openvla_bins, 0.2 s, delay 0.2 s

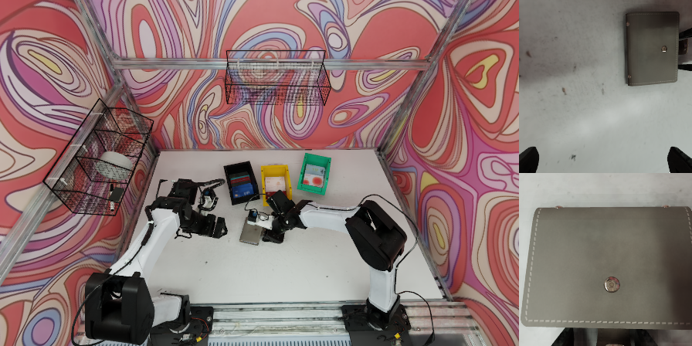R 23 235 925, -48 49 73, 22 -73 64, 45. L -159 193 821, 36 43 83, 91 2 -41, 91. Camera 878, 0 -64 -77

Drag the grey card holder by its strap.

128 128 128 128 128 128 23 128 128 128 128 128 128 255
